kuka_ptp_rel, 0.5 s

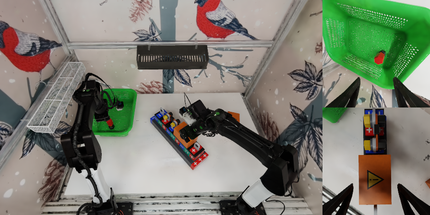R joints 37 93 84 -54 0 0, 317 -74 179, 34 25 -90, 59 -81 0, 88. L joints 10 110 106 -65 3 86, 441 376 172, 33 3 -94, -91 -24 -33, 66. Camera -111 72 887, 64 -1 -77, -2 -100 0

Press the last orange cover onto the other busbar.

R: PTP_REL {A1 -8.10, A2 -0.37, A3 1.70, A4 -0.94, A5 0.10, A6 1.71}
L: GRIP(65.6)
